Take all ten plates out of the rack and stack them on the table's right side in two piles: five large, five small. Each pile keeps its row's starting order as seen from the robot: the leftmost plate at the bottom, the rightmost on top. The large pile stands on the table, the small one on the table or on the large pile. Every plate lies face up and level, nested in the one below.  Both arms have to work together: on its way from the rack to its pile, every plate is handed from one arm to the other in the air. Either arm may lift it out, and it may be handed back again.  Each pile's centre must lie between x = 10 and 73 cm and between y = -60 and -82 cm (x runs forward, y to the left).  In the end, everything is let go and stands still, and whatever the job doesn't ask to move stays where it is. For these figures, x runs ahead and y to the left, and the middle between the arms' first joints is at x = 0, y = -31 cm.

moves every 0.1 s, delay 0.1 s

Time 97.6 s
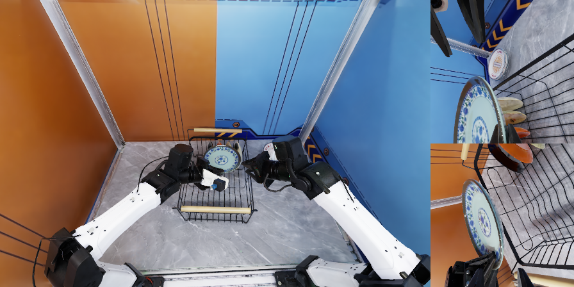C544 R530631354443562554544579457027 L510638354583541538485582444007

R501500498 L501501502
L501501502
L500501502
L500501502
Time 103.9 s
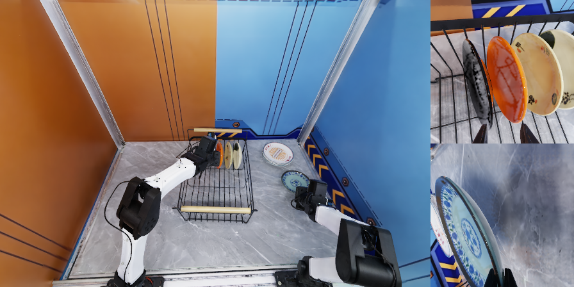C544 R605697366513570570488571431005 L502670402526565572596489475030

R501495504504500500496 L488510500498496505500
R501497502503500501496 L490509500498497505500
R501497502503500501496 L492508500498498504500
R501498502 L495507500499499503500
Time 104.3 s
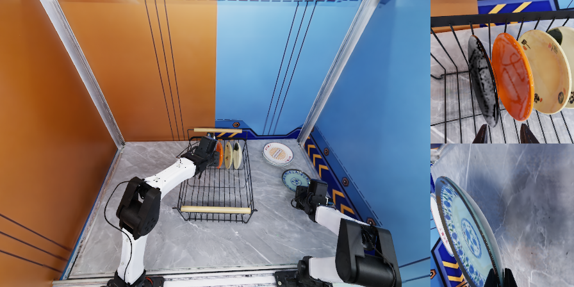C544 R605697367513569571489573432005 L500671402522567571597491478030

R501498501 L498505500
R500498501 L500503500
L500502500
L501502500
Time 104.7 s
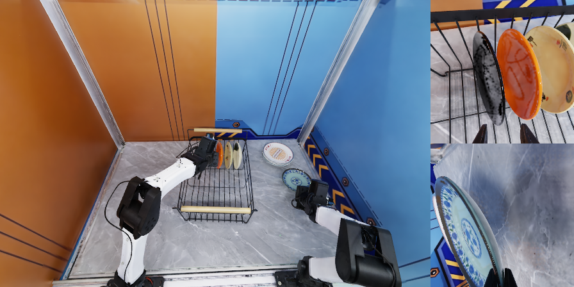C544 R605696367513568573488574433005 L499672402520567571598492479030

hold
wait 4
R500505501499501501496 L501504503500500499500
R500511502497501501496 L502508507
R500519503496501502496 L504516514500500498500
